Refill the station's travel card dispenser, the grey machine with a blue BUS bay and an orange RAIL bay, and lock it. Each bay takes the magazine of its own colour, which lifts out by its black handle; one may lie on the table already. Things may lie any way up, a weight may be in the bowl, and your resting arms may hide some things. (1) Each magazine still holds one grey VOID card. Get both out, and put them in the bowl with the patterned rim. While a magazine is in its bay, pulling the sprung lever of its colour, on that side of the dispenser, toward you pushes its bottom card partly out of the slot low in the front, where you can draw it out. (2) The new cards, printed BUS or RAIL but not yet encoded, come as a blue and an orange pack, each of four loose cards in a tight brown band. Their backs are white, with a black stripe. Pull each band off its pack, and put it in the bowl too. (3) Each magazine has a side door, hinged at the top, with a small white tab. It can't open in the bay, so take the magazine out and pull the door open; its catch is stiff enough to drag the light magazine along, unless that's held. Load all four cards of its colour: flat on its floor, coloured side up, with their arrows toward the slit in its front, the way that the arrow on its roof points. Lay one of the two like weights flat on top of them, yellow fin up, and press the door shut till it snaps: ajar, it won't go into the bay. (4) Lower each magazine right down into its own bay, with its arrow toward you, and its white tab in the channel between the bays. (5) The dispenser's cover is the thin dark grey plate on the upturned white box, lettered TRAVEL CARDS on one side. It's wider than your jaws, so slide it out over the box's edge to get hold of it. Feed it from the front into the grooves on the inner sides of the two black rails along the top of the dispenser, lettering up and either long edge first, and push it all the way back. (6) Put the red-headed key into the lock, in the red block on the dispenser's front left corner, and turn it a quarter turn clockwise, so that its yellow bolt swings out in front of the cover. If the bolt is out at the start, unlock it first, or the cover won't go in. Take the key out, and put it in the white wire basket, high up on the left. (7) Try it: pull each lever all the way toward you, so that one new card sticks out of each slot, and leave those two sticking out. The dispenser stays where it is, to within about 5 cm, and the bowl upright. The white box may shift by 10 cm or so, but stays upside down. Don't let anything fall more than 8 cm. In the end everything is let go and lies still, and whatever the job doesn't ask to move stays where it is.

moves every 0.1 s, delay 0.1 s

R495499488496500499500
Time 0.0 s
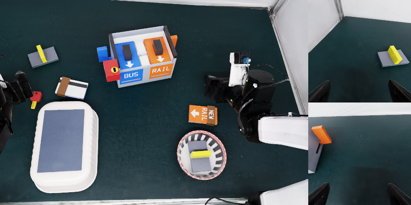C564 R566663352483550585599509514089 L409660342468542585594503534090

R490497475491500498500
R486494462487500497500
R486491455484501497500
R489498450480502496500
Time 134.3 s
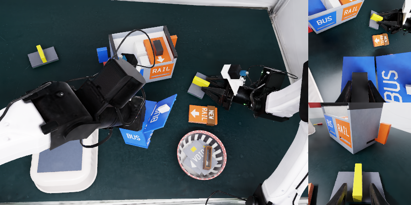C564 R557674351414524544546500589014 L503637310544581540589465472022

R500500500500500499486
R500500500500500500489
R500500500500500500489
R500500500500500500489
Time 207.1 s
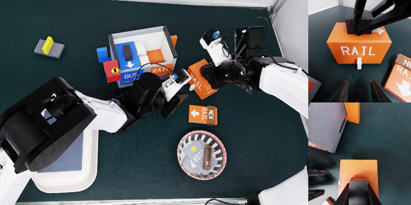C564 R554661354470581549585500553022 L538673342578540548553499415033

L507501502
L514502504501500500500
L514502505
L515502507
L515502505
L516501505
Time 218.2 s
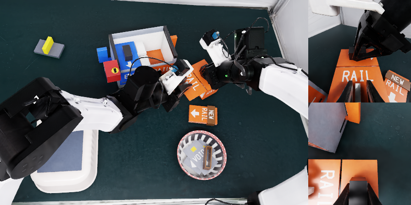C564 R554661354469581550585500553022 L539658342582528549551500414020

L494511501496498507500
L495508501496498506500
L495506502496498506500
L495506501496498507500
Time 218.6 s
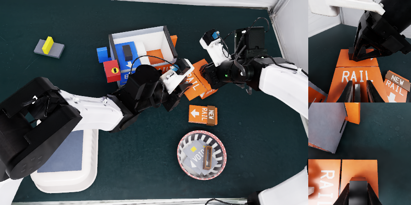C564 R554661354469581550585500553022 L539656343583528549551500414020

L495509501496498507500
L494512500496498507500
L493516500495498507500
L492518499495497507500
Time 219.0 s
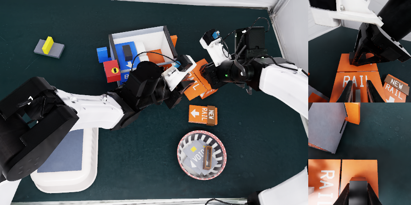C564 R554661354469581550585500553022 L540654343583527549551500414020

L492517499495497507500
L492517499496498507500
L493515499496498507500
L494513499497499505500
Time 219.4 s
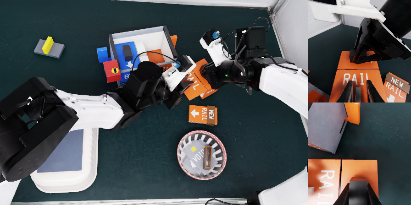C564 R554661354469581550585500553022 L539656343581531549552499415020

L495510500498499504500
L497507500
L498505500
L498503500
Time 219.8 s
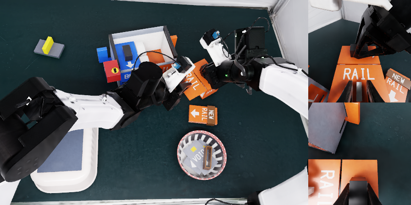C564 R554661354470581550585499553022 L539658343580534550553499415020

hold
hold
hold
hold
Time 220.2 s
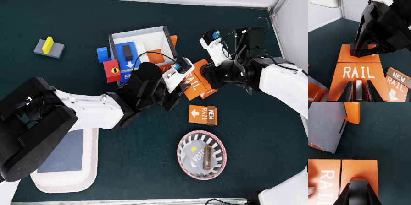C564 R554661354470581550585499553022 L538658342580535550553499415020

hold
hold
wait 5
L490499495
L480500491
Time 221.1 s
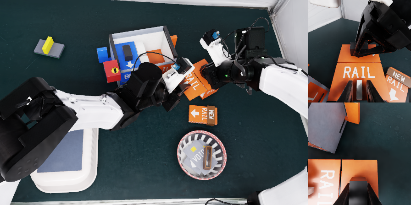C564 R554661354470581550585499553022 L538659342580535550553500415020

L476506488500500500500
L478507491500500500500
L487515497500500500500
L494524500499500501500
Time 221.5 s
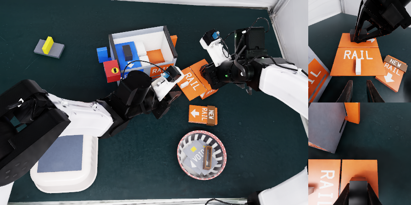C564 R554661354470581550585499553022 L530663337578538549553499415020

L500526502499500501500
L500534502498500503500
L499535501497500504500
L499526501497500503500
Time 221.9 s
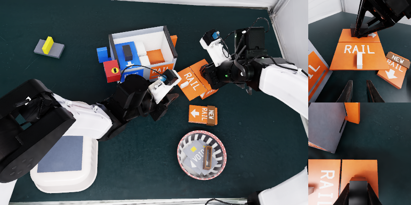C564 R554661354470581550585499553022 L530668337578538549553500415020

L507516505
L514512508
L519513510
L519515510498500502500
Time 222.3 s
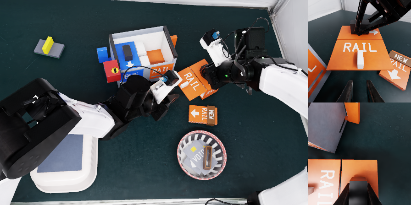C564 R554661354470581550585499553022 L533667340579536550553500415020

L512520506496500504500
L507523501495500505500
L503522499495500505500
L502521498496500504500
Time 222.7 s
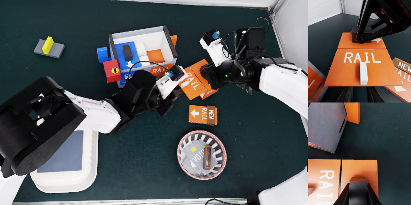C564 R554661354470581550585499553022 L535666342579536550553500415020

L503511499497500502500
L504502499498500500500
L503501499
L504494500
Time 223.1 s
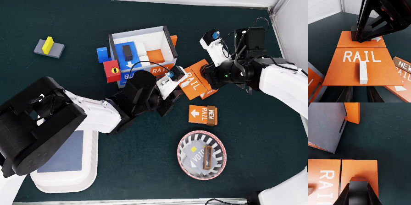C564 R554661354470581550585499553022 L535667342579537549553500415020

L505489501499500499500
L506485502
L506481502500500498500
L506481501
L506479501
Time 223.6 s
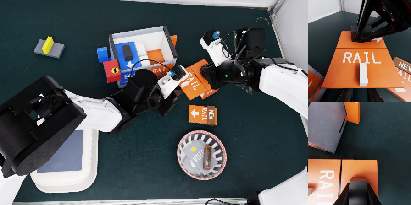C564 R554661354470581550585499553022 L536667342579538549553500415020

L507477502501500497500
L507475503501500497500
L507473503501500497500
L507474503501500497500
